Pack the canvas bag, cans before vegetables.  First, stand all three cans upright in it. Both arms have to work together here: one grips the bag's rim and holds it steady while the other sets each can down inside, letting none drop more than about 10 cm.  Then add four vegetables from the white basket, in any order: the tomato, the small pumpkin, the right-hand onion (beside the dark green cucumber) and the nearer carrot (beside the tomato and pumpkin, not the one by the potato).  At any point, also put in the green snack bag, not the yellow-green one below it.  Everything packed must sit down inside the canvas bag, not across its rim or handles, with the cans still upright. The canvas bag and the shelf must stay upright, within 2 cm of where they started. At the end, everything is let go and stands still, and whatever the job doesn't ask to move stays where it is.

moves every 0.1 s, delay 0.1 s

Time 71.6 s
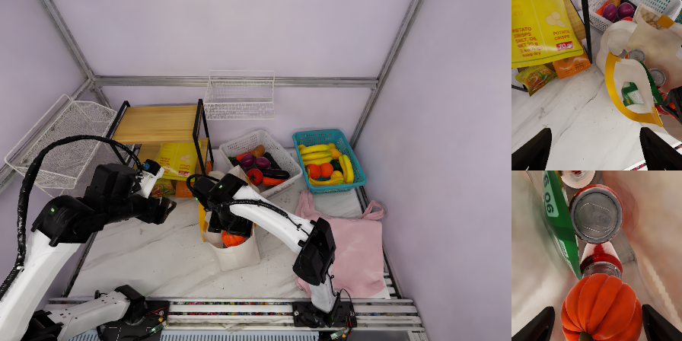C551 R483678325502600503599498486081 L434643334525575561592501462079

R507433512514498519500
R508431521517496521500
R510446537520482514500
R513462549522469505500
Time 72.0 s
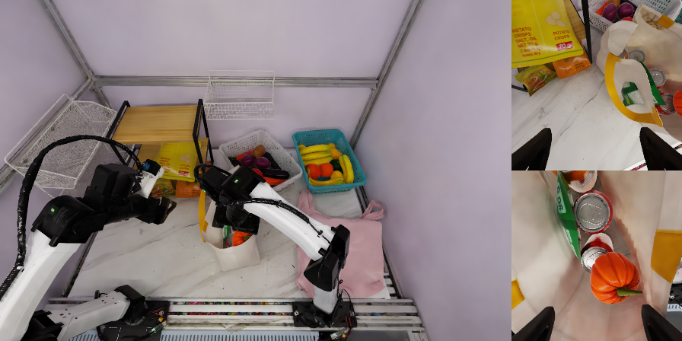C551 R487664325492599507599509486080 L434643334525575561592501462079

R516474560522455499500
R519479568523446496500
R520483574523440497500
R519486575522437498500
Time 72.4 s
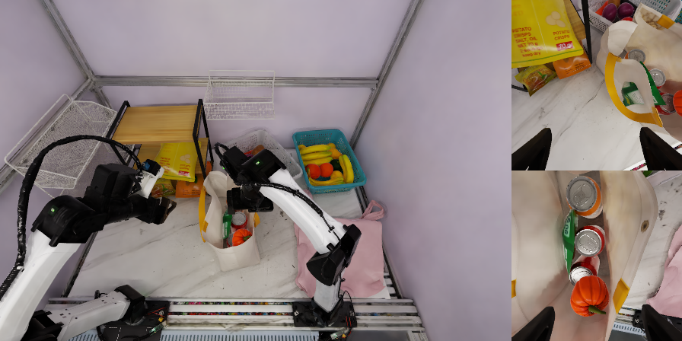C551 R496660338489599513597508521080 L434643334525575561592501462079

R517484573524435502505
R514482573526433507505
R514481573529433510500
R512479574531433512500
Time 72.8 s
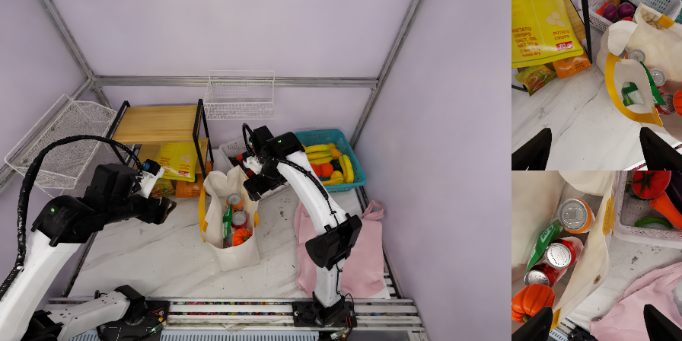C551 R507661356481597512573505568085 L434643334525575561592501462079

R509483572534434512500
R507486568536435512500
R503495558535443510500
R501499554534451509500
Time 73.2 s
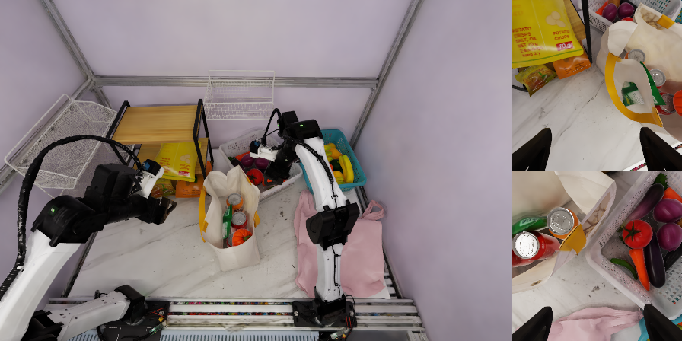C551 R514662375462592513527497596085 L434643334525575561592501462079

R495514551527466507500
R492525555522477505500
R487539556516486503500
R486548556513491502500
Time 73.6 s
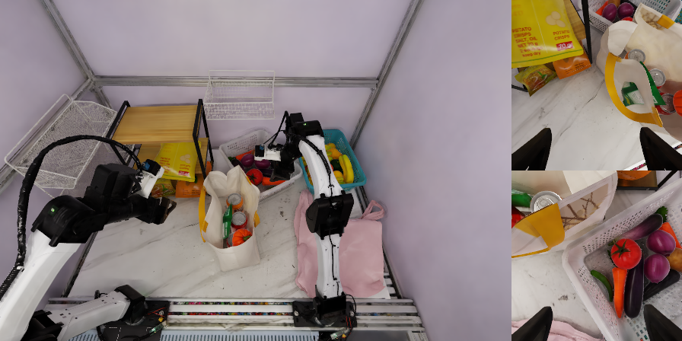C551 R514672385453588509498489599085 L434643334525575561592501462079

R486547555513494502500
R486542553514496503500
R486529547515496503500
R488519542516496504500
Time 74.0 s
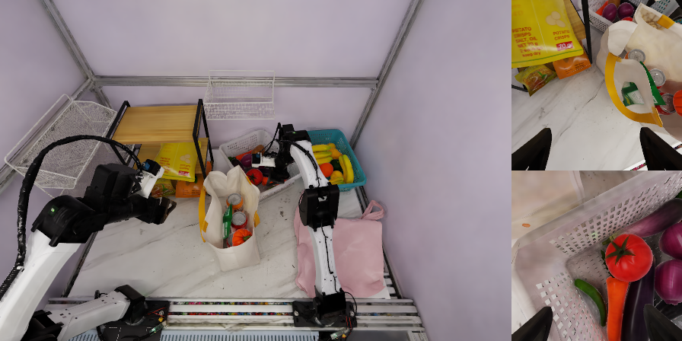C551 R512694395453588504495493600085 L434643334525575561592501462079

R491502535516497504500
R493489530517497504500
R495486525515497503500
R495486522514497503500
